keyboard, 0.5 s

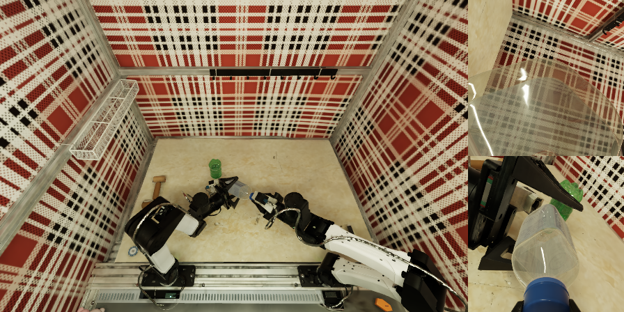R 90 689 349, -71 35 62, 50 -38 78, 31. L 16 720 419, 79 -3 61, -22 -95 23, 93. Camera 883, 0 77 63, 100 0 0

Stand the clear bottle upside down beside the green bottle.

R> x31
